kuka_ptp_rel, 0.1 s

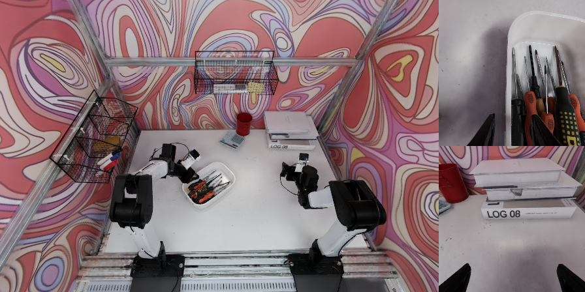R joints 2 99 26 53 4 4, 416 -304 91, 94 -5 -34, -7 -100 -4, 92. L joints -3 103 62 -26 34 40, 378 184 76, 31 -58 -76, -79 -60 14, 37. Camera -129 68 898, 64 -1 -77, -1 -100 0

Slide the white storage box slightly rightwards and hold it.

L: PTP_REL {A1 0.00, A2 0.44, A3 -0.39, A4 0.72, A5 0.03, A6 0.15}
L: GRIP(36.1)
